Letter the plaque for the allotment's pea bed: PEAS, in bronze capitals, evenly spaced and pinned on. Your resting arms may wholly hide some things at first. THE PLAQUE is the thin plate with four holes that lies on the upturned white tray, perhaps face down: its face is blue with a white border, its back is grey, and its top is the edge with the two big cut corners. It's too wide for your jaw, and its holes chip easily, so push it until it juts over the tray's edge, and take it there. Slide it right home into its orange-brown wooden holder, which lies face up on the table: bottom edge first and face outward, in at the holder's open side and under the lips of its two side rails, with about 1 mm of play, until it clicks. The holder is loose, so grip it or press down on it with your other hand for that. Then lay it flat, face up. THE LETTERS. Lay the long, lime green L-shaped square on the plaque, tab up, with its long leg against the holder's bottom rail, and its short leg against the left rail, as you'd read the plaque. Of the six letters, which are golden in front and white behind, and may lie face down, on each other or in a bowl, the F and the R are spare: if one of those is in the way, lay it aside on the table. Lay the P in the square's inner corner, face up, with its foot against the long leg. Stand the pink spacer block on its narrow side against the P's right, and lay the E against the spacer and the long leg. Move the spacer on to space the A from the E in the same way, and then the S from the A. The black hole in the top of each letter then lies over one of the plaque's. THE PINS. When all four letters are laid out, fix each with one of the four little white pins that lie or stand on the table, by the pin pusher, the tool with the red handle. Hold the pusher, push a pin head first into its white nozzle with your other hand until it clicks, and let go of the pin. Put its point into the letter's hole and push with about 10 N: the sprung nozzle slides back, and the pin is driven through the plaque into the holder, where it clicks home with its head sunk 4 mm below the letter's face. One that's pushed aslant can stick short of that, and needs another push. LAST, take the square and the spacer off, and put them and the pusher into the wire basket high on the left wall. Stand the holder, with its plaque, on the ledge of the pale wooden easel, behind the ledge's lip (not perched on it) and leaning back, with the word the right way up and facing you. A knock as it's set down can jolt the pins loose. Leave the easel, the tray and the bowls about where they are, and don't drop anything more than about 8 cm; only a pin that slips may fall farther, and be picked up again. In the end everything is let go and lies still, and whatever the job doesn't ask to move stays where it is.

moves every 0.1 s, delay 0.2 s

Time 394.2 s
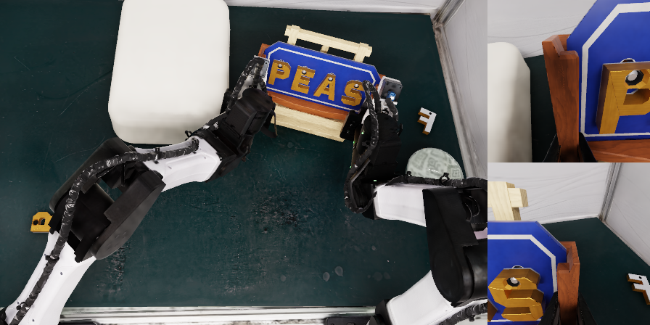C567 R574684368526527593596502472015 L515694379524538589596506472016

R498511496496499500510 L500481505505499496509
R498508497497499500510 L500482505505499496509
R498505499498499500506 L501486503503500497506
R498501500 L503493498
R498500501 L503496497
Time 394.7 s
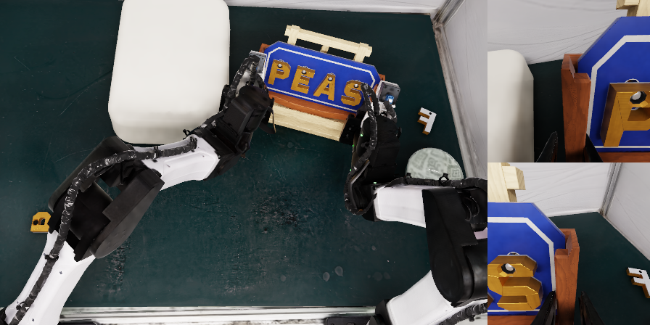C567 R574687367526531592596501473024 L514690381524533591597503474024

R498499501 L503499497
R498499501 L503503497
R499499501 L503507497498501502500
R496496496 L503504491
R494493492502500500500 L503501486498501501500
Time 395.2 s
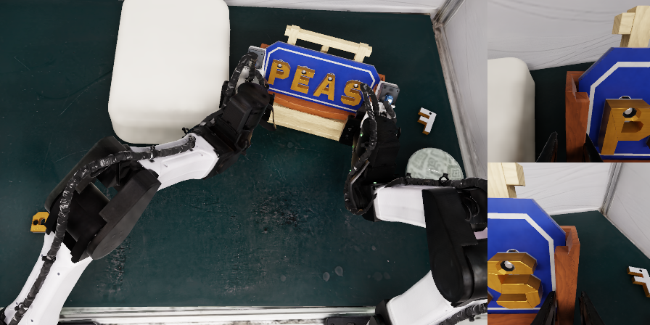C567 R574688367525532591596501473025 L514687381524530592597502474024

R493490486 L501497481499501500500
R493485483503500500500 L498495478
R493483479503501500500 L497495473
R494485477 L497496472
R494490478 L498498472
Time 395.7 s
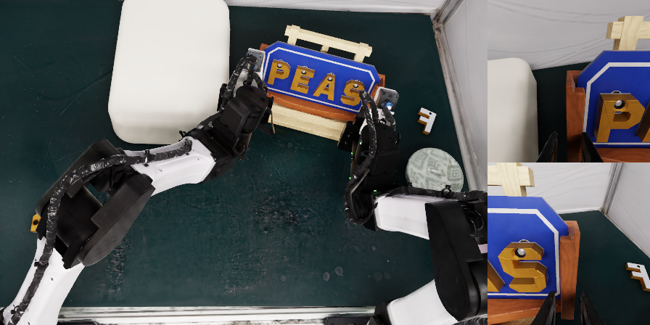C567 R573686362524531592597501475025 L513684377524531592597502474025

R497495485 L502501480
R499497487 L502503482
R500498488 L501505484
R499497488 L500506483
R499496489 L502503484
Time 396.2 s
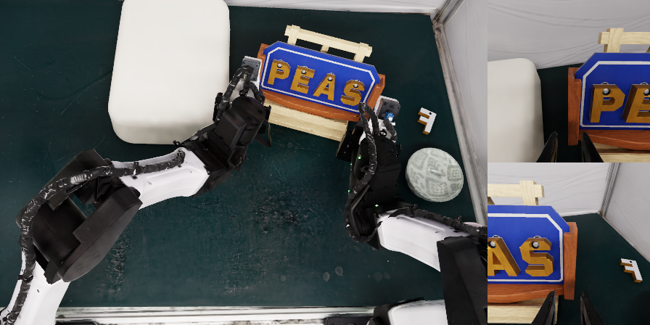C567 R570682356524529593597502475025 L511681370523530592597502475025

R498497490 L503502485
R498497489 L503503485
R499497490 L503504484
R500497491 L503505486
R501499494 L504506489
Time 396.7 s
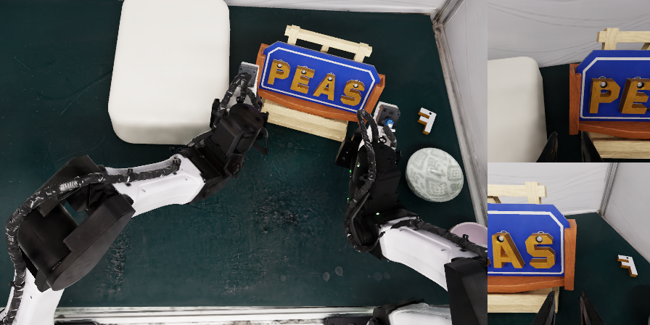C567 R569681352524529593597502475025 L510680367523530593597502475025

R500500496 L504507492
R500500497 L504508493
R500500498 L504509493
R501500498 L504509493
R501499498 L504508494
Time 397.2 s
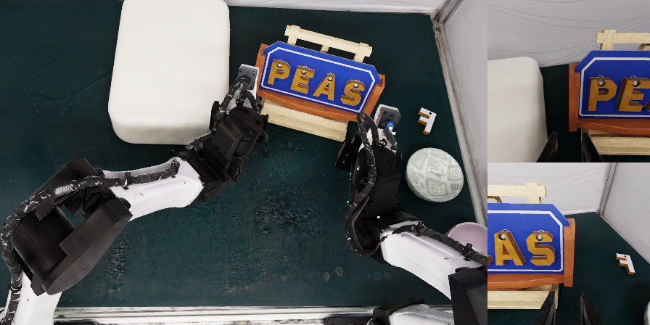C567 R569680351524529592597502474025 L510679365523530593597502475025

L503505496
L501503498
L500503500
L500503500
L500502500
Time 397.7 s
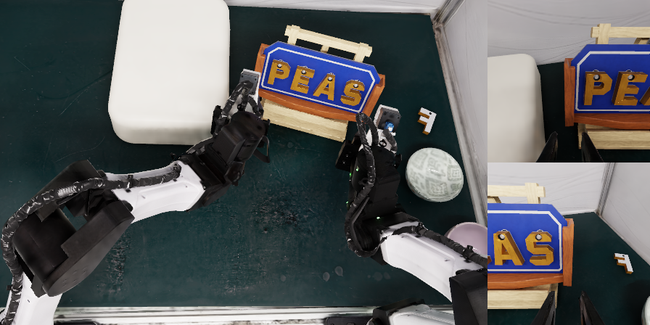C567 R570680350525529592596501473025 L511680364524530592597501474025

L500502500
L500502500
L500502500
hold
L500502500
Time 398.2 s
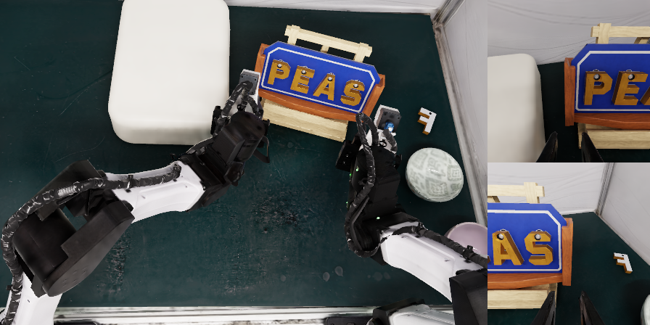C567 R570680350526529592596501473025 L511680364524530592597501474025

L500502500
hold
hold
hold
hold
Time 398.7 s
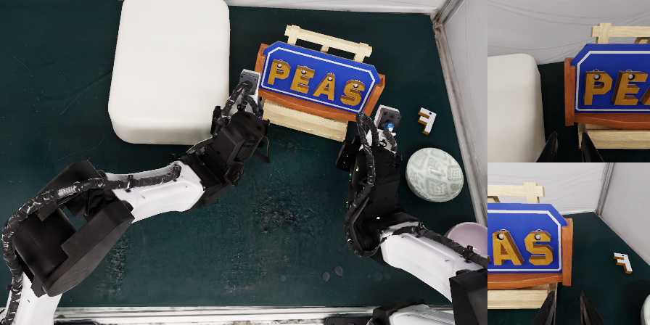C567 R570680350526529592596501473025 L511680364524530592597501474025

hold
hold
hold
hold
hold
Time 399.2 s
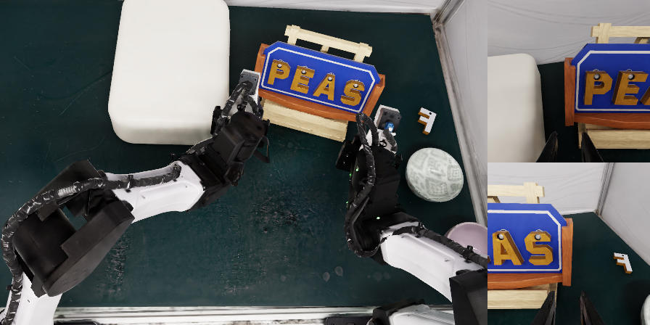C567 R570680350526529592596501473025 L511680364524530592597501474025

done
